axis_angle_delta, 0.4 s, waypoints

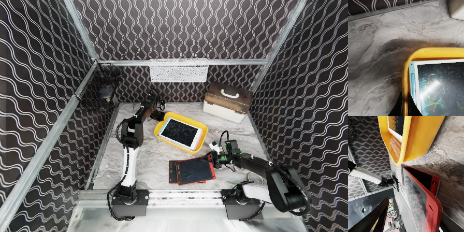R 180 -121 79, 6 89 -44, -2 -44 -90, 70. L 511 153 66, 23 -34 -91, -47 -86 20, 9. Camera -133 59 897, 63 0 -77, 0 -100 -1

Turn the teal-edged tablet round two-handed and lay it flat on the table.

right position: -1.0 -4.0 -0.5; rotation: -0.97 0.22 -0.04 26.7; gripper: 7.0
left position: 0.0 0.2 -0.2; rotation: 0.68 0.73 0.04 0.6; gripper: 0.0
